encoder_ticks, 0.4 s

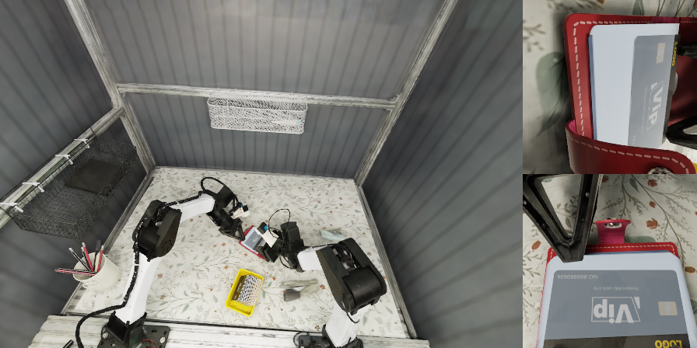R joints 24 102 36 25 -26 -23, 332 -76 22, 43 67 -60, 85 -53 1, 60. L joints -25 133 98 -53 45 3, 352 11 20, -29 -65 -70, -36 -61 71, 6. Camera -78 -69 843, 70 1 -71, 5 -100 3
2316,3212,2455,2332,1754,1791,60,1765,3565,3166,1448,2561,2082,6

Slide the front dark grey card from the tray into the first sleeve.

2293,3219,2418,2408,1714,1795,76,1759,3570,3161,1455,2554,2081,7
